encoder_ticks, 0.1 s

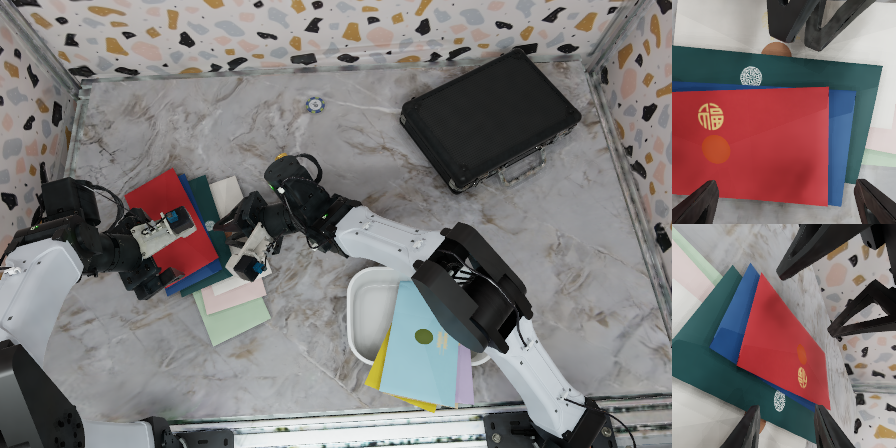R joints 46 142 102 6 -40 -89, 357 216 59, -2 91 -42, 39 40 83, 34. L joints 13 93 58 -42 24 75, 322 315 67, 27 -35 -90, -88 -46 -9, 85. Camera 51 38 828, 38 -2 -93, -5 -100 0
2567,3661,3205,2120,1595,1031,34,2201,3108,2703,1576,2323,2899,85

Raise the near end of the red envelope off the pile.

2567,3668,3217,2112,1583,1031,34,2201,3108,2703,1576,2323,2899,86
